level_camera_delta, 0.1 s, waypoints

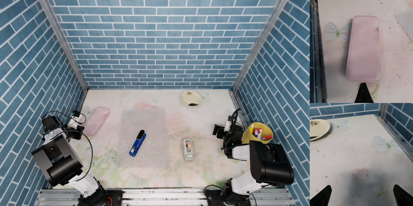R 421 828 499, 18 47 86, 98 0 -21, 93. L -418 799 472, 20 71 67, 96 -1 -27, 0. Camera 887, 0 77 64, 100 0 0

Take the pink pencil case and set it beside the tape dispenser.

R500500500 L499505499499498501540
